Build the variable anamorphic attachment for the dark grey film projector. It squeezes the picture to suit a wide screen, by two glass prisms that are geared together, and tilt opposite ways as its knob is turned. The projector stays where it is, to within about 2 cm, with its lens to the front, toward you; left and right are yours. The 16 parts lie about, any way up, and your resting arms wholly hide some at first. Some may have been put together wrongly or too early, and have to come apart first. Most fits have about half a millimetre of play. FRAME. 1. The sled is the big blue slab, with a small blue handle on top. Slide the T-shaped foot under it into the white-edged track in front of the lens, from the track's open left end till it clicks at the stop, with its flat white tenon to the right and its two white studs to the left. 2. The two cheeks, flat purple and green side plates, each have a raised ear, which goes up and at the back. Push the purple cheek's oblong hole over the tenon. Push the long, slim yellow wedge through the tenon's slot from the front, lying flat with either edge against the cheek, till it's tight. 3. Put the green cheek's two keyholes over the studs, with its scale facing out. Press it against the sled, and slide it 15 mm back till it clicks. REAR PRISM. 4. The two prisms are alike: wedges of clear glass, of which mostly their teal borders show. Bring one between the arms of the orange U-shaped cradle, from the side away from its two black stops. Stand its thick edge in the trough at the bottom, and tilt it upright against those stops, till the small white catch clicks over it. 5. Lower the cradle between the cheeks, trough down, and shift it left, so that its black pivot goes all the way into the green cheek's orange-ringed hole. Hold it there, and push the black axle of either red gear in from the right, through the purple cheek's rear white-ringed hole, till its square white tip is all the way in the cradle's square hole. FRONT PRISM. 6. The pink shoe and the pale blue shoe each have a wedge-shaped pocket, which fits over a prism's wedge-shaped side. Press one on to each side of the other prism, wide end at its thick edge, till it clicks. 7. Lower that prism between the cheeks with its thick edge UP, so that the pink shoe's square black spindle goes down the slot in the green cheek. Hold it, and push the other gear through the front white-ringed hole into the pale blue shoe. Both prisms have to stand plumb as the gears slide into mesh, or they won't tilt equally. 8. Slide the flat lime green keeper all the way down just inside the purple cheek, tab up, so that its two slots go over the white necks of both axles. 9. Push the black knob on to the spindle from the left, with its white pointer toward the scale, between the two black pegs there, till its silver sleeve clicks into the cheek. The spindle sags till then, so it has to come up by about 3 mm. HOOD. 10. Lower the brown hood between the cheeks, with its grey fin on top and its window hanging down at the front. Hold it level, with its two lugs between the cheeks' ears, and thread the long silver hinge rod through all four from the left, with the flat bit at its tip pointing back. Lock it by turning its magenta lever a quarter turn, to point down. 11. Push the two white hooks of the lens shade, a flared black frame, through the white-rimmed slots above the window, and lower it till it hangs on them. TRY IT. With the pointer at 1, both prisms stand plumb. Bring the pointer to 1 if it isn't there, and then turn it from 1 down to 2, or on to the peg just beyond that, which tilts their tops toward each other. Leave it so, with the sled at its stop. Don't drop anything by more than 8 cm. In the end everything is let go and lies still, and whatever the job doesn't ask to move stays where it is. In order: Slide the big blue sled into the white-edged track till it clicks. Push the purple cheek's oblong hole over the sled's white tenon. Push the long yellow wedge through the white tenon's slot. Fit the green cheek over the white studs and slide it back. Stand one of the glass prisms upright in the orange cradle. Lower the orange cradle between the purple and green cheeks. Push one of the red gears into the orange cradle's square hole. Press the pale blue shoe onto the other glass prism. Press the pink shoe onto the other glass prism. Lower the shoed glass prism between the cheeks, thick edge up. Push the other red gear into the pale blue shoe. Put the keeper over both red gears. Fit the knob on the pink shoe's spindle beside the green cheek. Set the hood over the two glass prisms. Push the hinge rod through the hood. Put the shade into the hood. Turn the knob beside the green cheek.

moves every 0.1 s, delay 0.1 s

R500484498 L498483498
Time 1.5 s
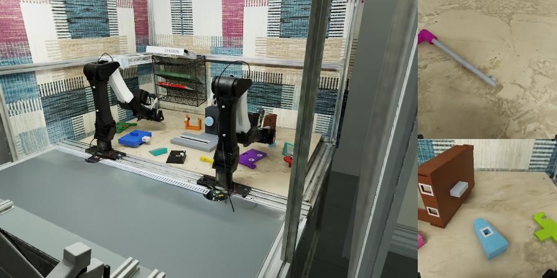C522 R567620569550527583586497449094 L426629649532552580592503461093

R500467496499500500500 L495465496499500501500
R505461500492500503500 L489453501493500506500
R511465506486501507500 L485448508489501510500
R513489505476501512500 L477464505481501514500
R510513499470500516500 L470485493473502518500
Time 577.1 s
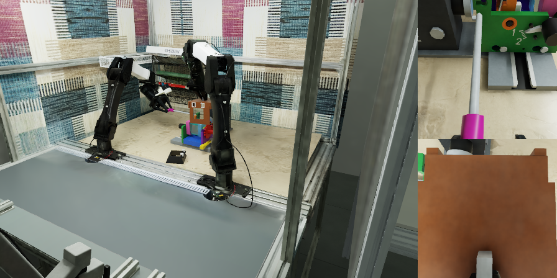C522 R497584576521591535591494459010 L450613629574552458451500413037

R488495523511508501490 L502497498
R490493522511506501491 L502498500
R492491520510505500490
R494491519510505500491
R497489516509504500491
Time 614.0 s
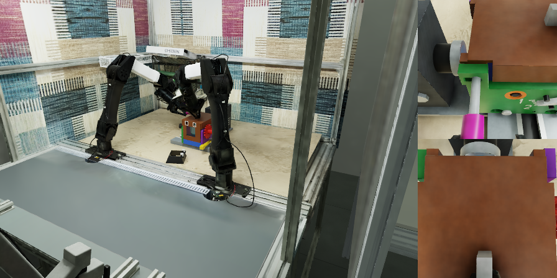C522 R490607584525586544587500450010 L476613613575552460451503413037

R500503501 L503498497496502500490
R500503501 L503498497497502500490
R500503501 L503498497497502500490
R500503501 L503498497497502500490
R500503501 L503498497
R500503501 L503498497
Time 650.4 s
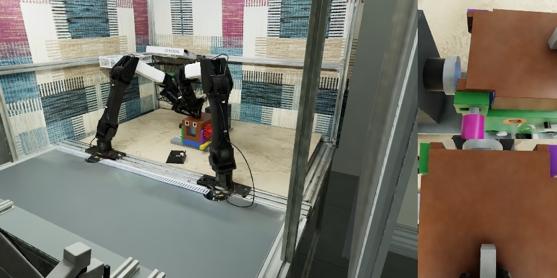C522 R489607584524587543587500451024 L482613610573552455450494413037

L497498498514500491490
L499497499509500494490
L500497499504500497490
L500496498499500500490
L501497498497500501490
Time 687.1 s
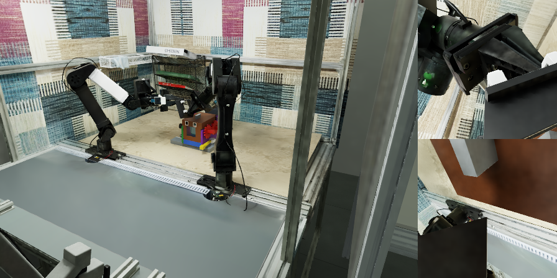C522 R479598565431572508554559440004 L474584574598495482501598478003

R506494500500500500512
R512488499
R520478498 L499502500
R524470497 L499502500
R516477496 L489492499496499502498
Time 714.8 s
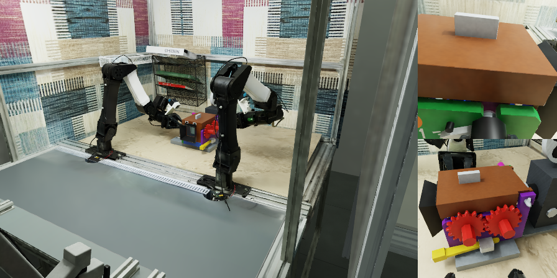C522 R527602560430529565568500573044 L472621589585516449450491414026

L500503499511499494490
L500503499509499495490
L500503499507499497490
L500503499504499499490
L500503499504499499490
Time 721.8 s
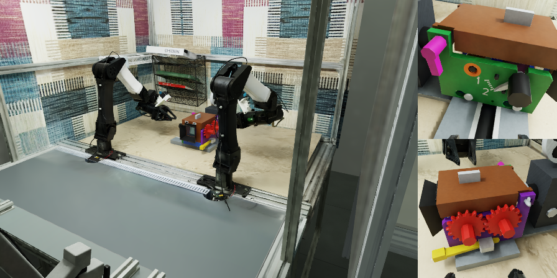C522 R527602560430529565568500573044 L458616605590526464466490407041

L500480504509501493500
L501479503508501493500
L501479503508501493500
L501481503507501493500
L501487502505501495500
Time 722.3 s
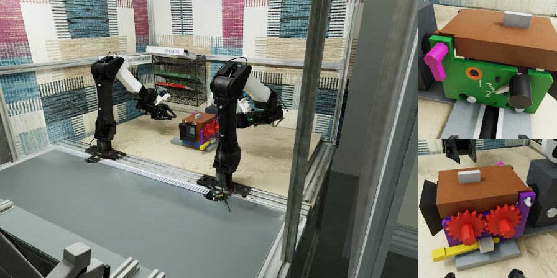C522 R527602560430529565568500573044 L458614606590526466466496406041

L501492501502502496500
L501495500500502497500
L501496501
hold
hold
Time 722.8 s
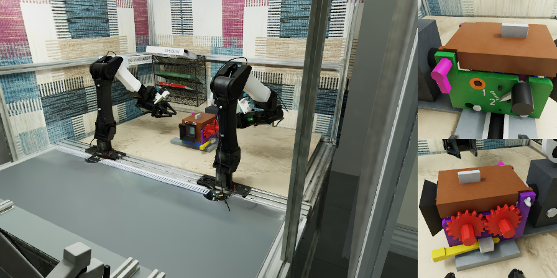C522 R527602560430529565568500573044 L458611606591523466464502407041

L500503499
L500504500
L500504500
L500503500
hold
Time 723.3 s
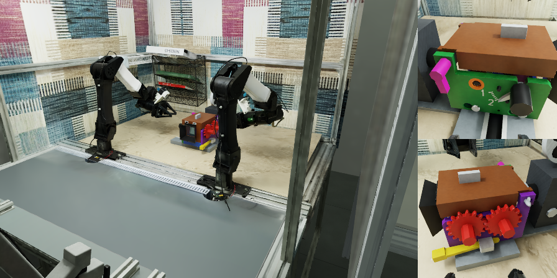C522 R527602560430529565568500573044 L458611606591523465464501407041

hold
hold
hold
hold
hold
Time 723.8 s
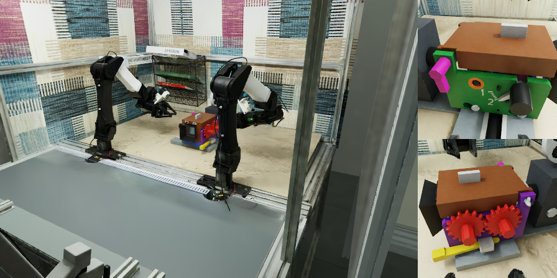C522 R527602560430529565568500573044 L458611606591523465464500407041

hold
hold
hold
hold
hold
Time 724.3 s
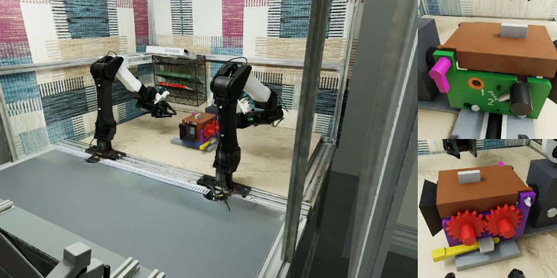C522 R527602560430529565568500573044 L458611606591523465464500407041

hold
hold
hold
hold
hold
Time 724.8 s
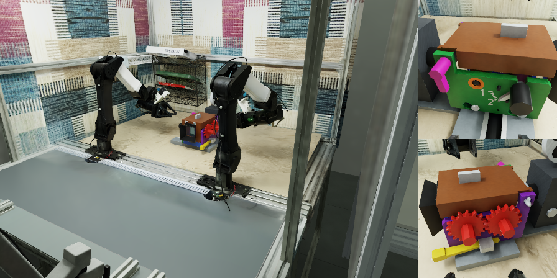C522 R527602560430529565568500573044 L458611606591523465464500407041

done
